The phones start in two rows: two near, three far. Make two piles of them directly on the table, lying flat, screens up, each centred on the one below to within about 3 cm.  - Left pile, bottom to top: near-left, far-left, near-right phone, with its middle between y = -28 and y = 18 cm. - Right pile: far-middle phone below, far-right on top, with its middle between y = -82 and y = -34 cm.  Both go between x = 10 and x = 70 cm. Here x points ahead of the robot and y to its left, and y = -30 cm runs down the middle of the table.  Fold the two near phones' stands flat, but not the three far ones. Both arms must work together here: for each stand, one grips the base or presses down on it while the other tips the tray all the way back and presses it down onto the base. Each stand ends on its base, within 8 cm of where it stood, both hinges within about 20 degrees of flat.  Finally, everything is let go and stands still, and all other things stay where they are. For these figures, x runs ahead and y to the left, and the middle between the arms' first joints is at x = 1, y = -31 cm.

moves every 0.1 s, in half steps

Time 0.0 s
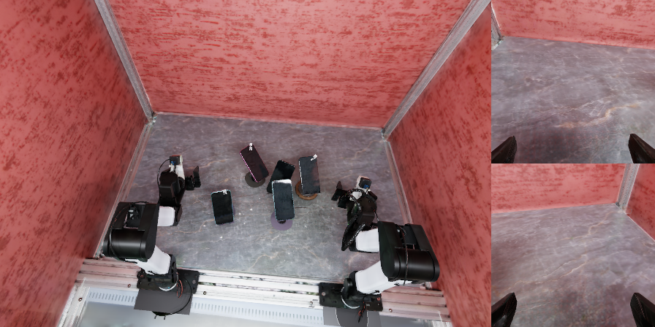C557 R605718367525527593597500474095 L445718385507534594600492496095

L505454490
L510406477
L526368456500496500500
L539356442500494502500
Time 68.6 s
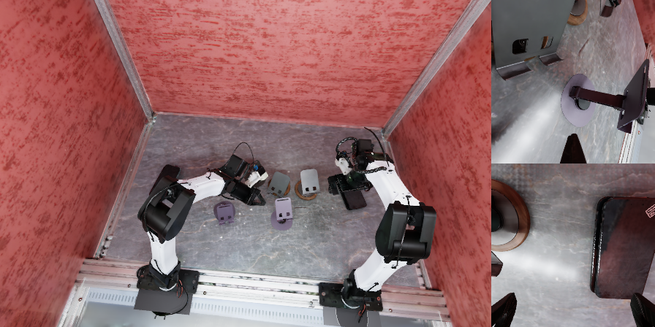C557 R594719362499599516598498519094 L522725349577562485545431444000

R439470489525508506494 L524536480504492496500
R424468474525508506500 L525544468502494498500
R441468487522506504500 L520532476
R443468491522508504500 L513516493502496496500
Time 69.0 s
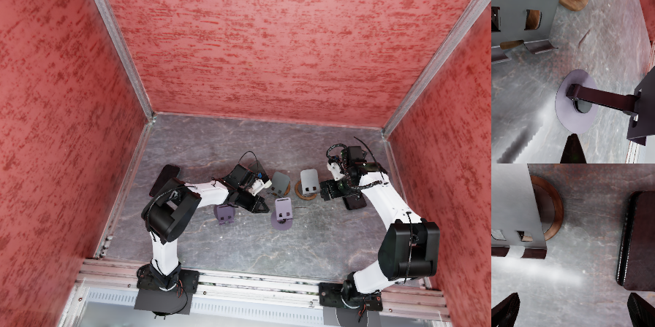C557 R583717357497597523598498519090 L526730344577562486545431444000

R441474489522510504500 L505508506504494496500
R429476474522510504500 L499508506502494498500
R443474487520508504500 L496510502
R445472489525512506495 L496510500
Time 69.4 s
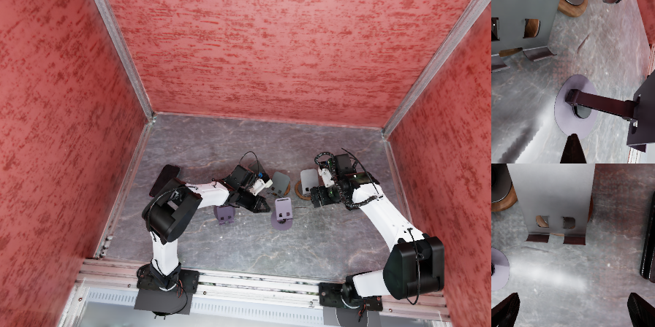C557 R574715351496596528598498519089 L526730344578561487545431444000

R441476489525512506495 L496508498
R428478474525512506500 L498504500
R443476489523510506500
R447476493525514508500
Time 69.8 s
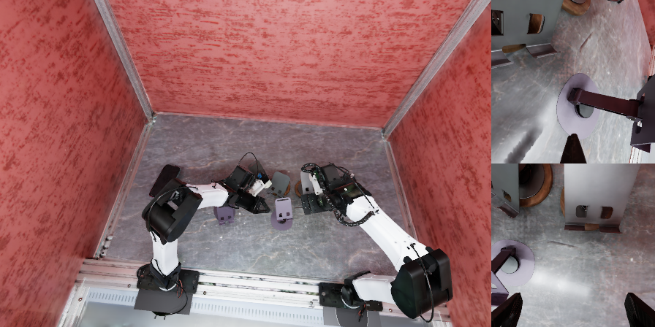C557 R564713345496594534598497519085 L526731344578561488546431444000

R443480489525514506500
R428480476525512508500
R443478489523512508500
R447482493525516510500
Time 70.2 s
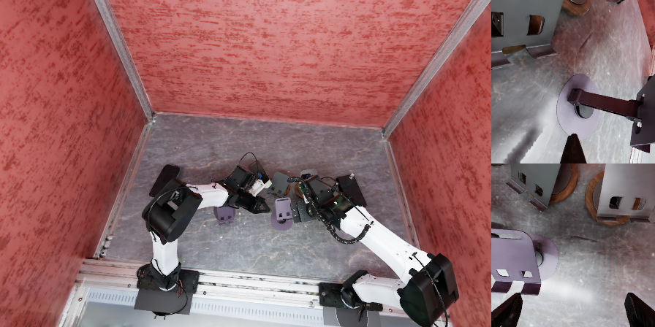C557 R554713340496592540598496519085 L526731344578561488546431444000

R445486493525516508500
R437490485525514508500
R441484491523514510500
R458492500523516512494
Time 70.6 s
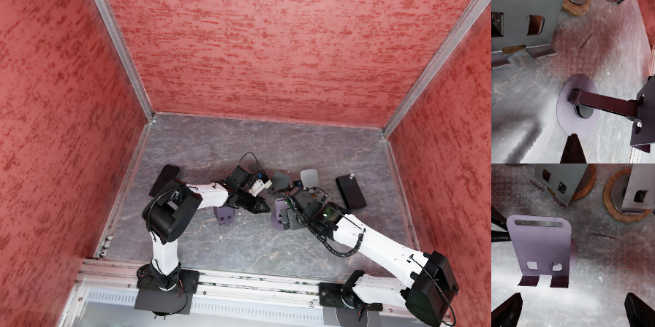C557 R546713335496589546598495518084 L526731344578561488546431444000

R468500507521516510494
R473506508519512508500
R471500511519510510500
R473500512517510509500
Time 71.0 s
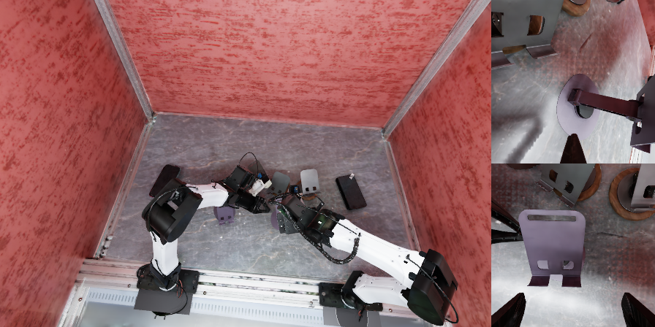C557 R543715333497587549599495515080 L526731344578561488546431444000

R475502512515508509500
R475502512515508509500
R477502510513508509500
R477500510513508507500
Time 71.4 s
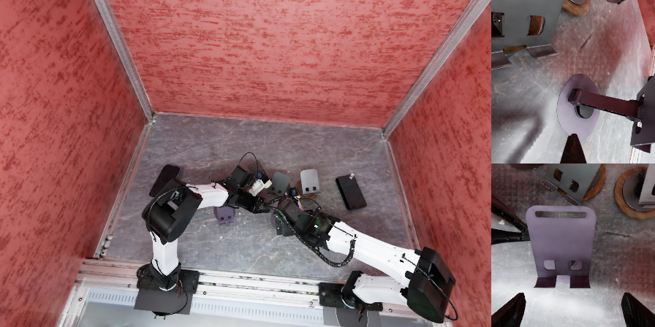C557 R541717332496585552599495514080 L526731344578561488546431444000

R481498512513506507500
R485496513511506507500
R489494513511506507500
R487492513511506507500
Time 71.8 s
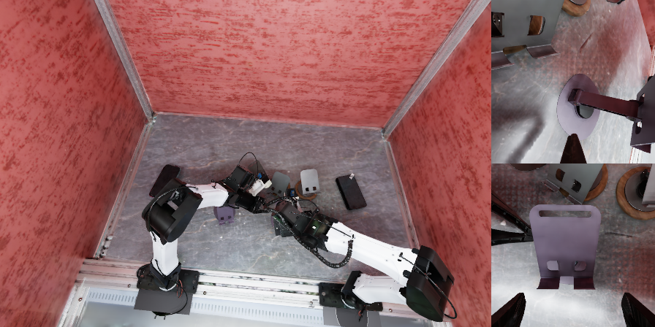C557 R540717332497585553599496513080 L526731344578561488546431444000

R489492513511506507500
R489492513508504505500
R491492511506504505500
R493494507504502504500
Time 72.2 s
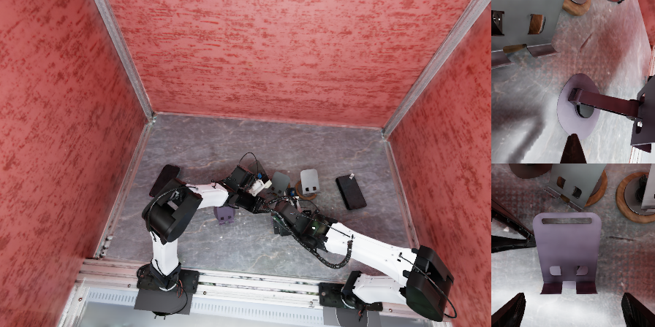C557 R539716334496583555599497512080 L526731344578561488546431444000

R494496505
R496498502
hold
hold
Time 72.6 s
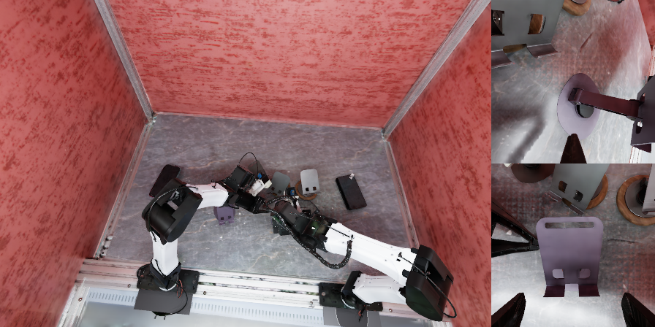C557 R539716334495583556599498511080 L526731344578561488546431444000

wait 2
R491514511500496502500 L525500506502498500500
R482530522498492504500 L547500514502494500500
R484530519498492502500 L546498516502494498500
R490532519498492502500 L552494516505496494500
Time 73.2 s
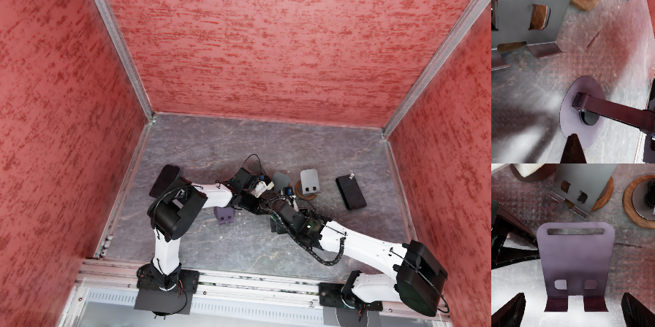C557 R537720336495582556599497512080 L529734344576563488549431446000

R492528521498494504500 L548494516507498491500
R496528518 L539502515507500491500
R495530512496496500500 L533506513507500491500
R496522504 L523502512507500493500
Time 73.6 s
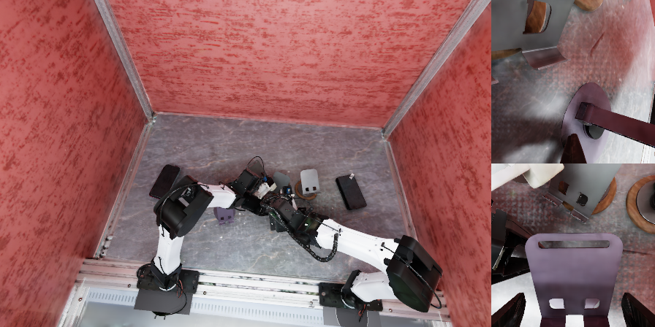C557 R537723339495582557599497512080 L532737344577563488548431446000

R498516500496496500500 L519502510506500495500
R500510498 L512508505
R500508498 L508512501
R502508498 L502516500
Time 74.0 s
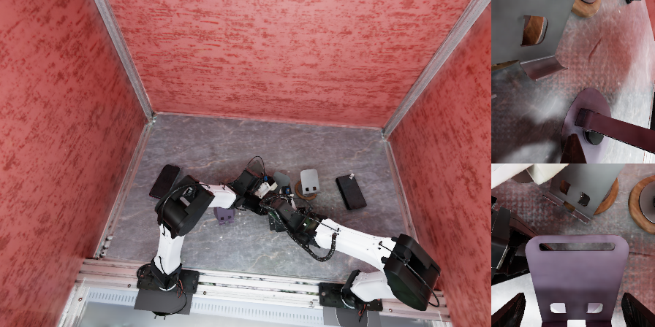C557 R537724340495582557599497512080 L533737345578561489546431445000

R502508498 L500520496
R502508496 L495524494
R500508496 L493528493
R498506496 L493528491
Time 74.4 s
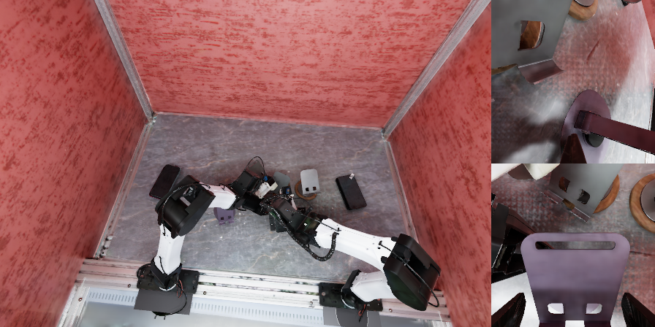C557 R537725339495583556599497513080 L533737345580560490545431443000

L493528491
L493528489497498506500
L493528489497498506500
L493528489497498506500
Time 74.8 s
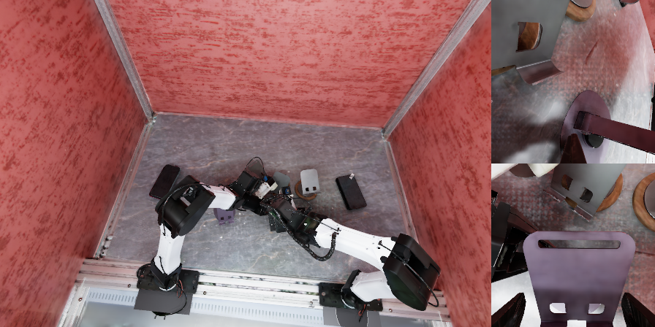C557 R537725339494583555599498514080 L533737345580559490544431443000

L491528491495498508500
L491528493495498508500
L489528491493498509500
L489526491493498509500
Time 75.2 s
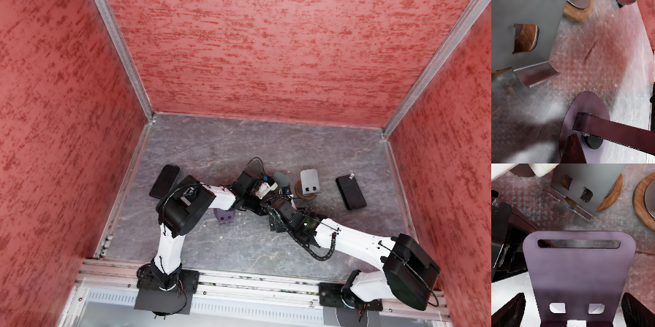C557 R537725339494583555599498514080 L533737345581558490542430442000

L489526491493498509500
L487526491493498511500
L487526491493498511500
L487526491493498511500
R502498500500502500466 L487526491493498511500
